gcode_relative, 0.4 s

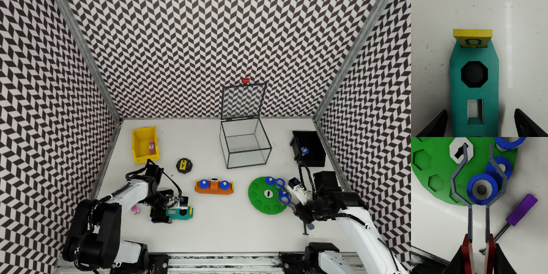R 166 -285 95, 25 13 -96, 47 -88 0, 28. L 187 213 32, -5 -36 -93, -100 5 4, 78. Camera -117 62 886, 63 1 -77, 0 -100 -1

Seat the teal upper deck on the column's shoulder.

T1 G91 G1 X0.0 Y0.0 Z0.0 A0.0 B0.0 C0.0 S28.6
T2 G91 G1 X0.3 Y0.4 Z-10.6 A0.0 B-0.2 C0.0 S77.9
